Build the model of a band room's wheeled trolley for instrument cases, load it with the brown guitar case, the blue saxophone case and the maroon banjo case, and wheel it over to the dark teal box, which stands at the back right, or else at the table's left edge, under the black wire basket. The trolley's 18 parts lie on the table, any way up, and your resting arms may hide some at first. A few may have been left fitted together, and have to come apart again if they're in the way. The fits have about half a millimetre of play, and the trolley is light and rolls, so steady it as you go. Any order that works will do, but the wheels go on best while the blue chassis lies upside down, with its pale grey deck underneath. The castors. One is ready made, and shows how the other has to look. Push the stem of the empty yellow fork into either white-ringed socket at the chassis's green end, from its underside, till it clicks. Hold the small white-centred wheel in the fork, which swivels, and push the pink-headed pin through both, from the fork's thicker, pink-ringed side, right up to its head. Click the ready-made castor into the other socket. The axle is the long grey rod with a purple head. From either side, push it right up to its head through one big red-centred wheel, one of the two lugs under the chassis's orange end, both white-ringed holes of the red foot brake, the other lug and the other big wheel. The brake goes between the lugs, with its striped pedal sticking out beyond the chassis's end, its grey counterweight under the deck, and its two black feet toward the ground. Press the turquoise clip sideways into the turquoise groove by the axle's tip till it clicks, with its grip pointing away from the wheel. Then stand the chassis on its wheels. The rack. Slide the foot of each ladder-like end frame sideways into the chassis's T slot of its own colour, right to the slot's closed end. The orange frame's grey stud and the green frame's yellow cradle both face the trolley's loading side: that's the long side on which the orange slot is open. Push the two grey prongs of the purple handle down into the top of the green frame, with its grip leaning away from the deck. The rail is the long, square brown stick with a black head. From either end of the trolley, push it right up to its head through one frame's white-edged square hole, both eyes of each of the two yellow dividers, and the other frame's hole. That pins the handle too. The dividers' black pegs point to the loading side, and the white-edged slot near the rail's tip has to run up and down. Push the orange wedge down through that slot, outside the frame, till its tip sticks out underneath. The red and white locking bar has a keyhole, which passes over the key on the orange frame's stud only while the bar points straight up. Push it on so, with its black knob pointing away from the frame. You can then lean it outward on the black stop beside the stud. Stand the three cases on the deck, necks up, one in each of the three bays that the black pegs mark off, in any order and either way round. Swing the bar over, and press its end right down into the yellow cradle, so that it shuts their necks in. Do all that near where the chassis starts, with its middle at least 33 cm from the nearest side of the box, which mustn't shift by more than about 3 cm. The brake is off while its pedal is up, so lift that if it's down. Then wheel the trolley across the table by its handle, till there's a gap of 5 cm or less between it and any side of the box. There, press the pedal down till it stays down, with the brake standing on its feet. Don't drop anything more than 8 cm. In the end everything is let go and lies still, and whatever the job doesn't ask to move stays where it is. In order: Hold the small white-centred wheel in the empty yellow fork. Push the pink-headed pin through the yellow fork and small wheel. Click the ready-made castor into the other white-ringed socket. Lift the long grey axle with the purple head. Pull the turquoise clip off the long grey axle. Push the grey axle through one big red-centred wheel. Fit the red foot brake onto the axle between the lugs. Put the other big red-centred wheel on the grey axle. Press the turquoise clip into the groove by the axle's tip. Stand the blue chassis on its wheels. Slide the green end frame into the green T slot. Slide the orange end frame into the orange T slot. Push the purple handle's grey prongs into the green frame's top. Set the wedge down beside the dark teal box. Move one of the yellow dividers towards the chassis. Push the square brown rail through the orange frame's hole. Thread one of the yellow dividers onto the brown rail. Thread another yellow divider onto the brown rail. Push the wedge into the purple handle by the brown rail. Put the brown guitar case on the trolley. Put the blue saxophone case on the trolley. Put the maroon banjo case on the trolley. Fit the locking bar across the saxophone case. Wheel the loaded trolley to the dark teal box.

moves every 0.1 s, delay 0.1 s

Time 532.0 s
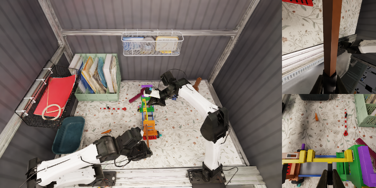C551 R508675367429570496494500600007 L508677295570571504571430504017

L501498507
L501498508500500500490
R500499498 L501498510499499500490
R500499497 L501498509
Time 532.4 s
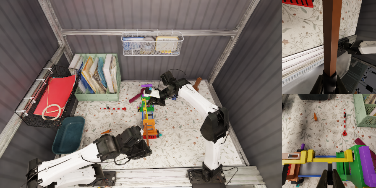C551 R508675368429571497494498600007 L507677297570571504571430503017

R500499496 L502498507
R500499495 L502498506
R500499496 L502497504
R499499497 L502497504
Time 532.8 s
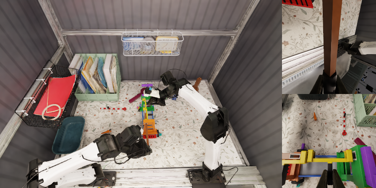C551 R508675368429571497494498600007 L507677297570571504571430503017

R499499497 L502497504
R499499497 L501498504
R499499497 L501498504
R499499496 L500499503
